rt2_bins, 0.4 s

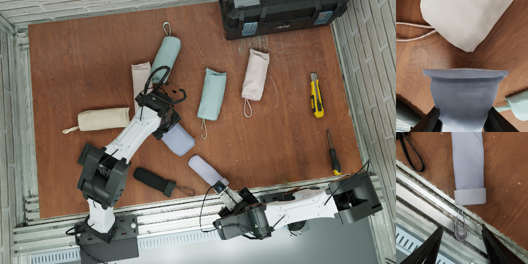R 25 -109 34, 29 18 -94, 58 -81 2, 70. L 305 74 45, -2 -2 -100, 58 -81 0, 53. Camera 67 4 1193, 17 -3 -98, -15 -99 1

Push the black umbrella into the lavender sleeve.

0 133 150 146 140 117 140 65 120 172 136 129 127 145 138
